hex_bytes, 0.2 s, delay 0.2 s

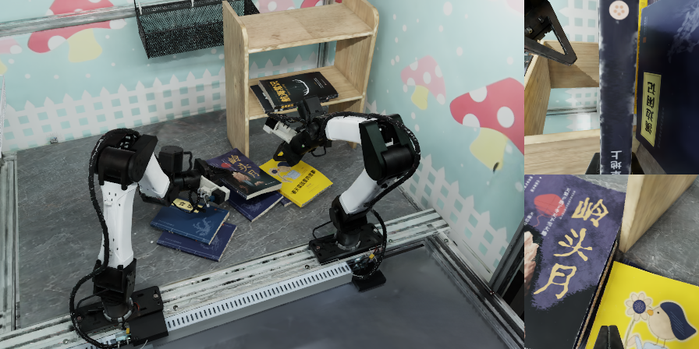R 57 897 1110, -62 72 32, 46 0 89, 0. L -95 929 1061, 84 25 49, -18 97 -19, 13. Camera 1018, 1 66 75, 100 -1 0

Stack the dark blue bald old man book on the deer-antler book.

800800800800800800FFF800800800800800800FFF
